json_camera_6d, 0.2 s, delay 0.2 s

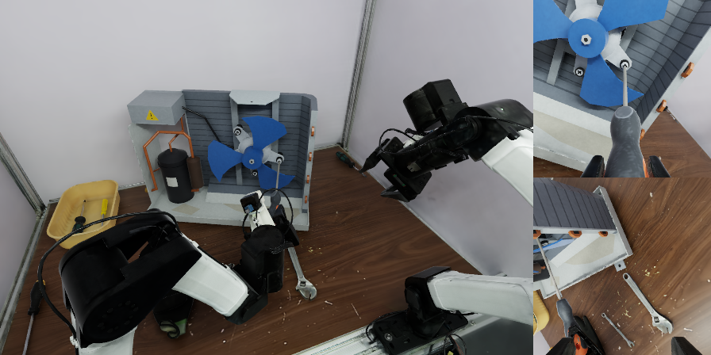R 234 6 627, -33 35 88, 68 73 -3, 61. L 18 83 688, 9 -58 81, 90 -30 -32, 31. Camera 657, 0 -80 -59
{"right": {"position": [0.234, 0.006, 0.627], "rotation": [0.652, -0.587, 0.481, 0.681, 0.731, -0.032], "gripper": 0.061}, "left": {"position": [0.018, 0.083, 0.688], "rotation": [-0.428, -0.757, -0.493, 0.899, -0.302, -0.318], "gripper": 0.031}}

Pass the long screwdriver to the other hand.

{"right": {"position": [0.234, 0.006, 0.627], "rotation": [0.651, -0.587, 0.481, 0.681, 0.731, -0.030], "gripper": 0.062}, "left": {"position": [0.016, 0.081, 0.689], "rotation": [-0.987, -0.156, 0.029, 0.108, -0.797, -0.594], "gripper": 0.000}}
